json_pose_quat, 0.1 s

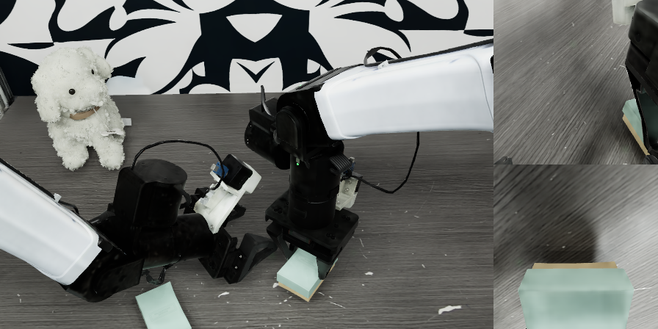R 249 -79 54, -5 1 -100, -58 -82 3, 50. L 295 -4 68, 52 -73 -44, -82 -58 1, 77. Camera -138 -25 570, 75 5 -66, 3 -100 -4
{"right": {"position": [0.249, -0.079, 0.054], "rotation": [0.005, 0.953, -0.303, -0.026], "gripper": 0.050}, "left": {"position": [0.295, -0.004, 0.068], "rotation": [0.245, 0.755, -0.388, 0.469], "gripper": 0.077}}

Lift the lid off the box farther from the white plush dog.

{"right": {"position": [0.308, -0.093, 0.066], "rotation": [-0.048, 0.901, -0.418, -0.109], "gripper": 0.047}, "left": {"position": [0.293, -0.019, 0.043], "rotation": [0.256, 0.744, -0.402, 0.468], "gripper": 0.076}}
